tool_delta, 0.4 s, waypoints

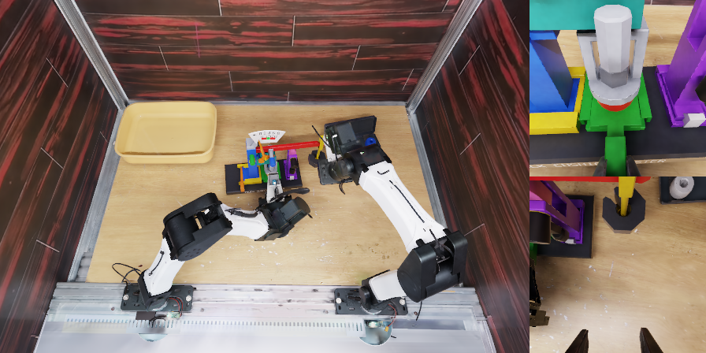R 178 796 455, -9 91 40, 99 4 15, 36. L 18 937 477, -8 42 90, 100 0 9, 14. Camera 981, -1 87 49, 100 1 0

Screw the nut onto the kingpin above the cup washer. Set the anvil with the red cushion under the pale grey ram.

R500500500500500500499 L499500509503501499486
